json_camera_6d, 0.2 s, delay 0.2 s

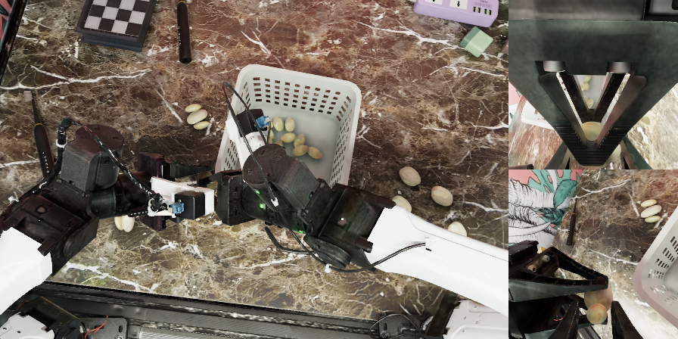R -59 22 740, -71 -16 69, 70 -13 70, 29. L -78 22 757, 81 -10 58, -1 98 19, 40. Camera 883, -1 -33 -94
{"right": {"position": [-0.059, 0.022, 0.740], "rotation": [0.028, -0.978, -0.206, 0.705, -0.127, 0.698], "gripper": 0.029}, "left": {"position": [-0.078, 0.022, 0.757], "rotation": [0.584, 0.157, -0.796, -0.012, 0.983, 0.185], "gripper": 0.040}}

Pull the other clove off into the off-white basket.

{"right": {"position": [-0.058, 0.022, 0.741], "rotation": [0.021, -0.980, -0.199, 0.707, -0.126, 0.696], "gripper": 0.029}, "left": {"position": [-0.078, 0.022, 0.757], "rotation": [0.584, 0.157, -0.796, -0.012, 0.983, 0.185], "gripper": 0.000}}
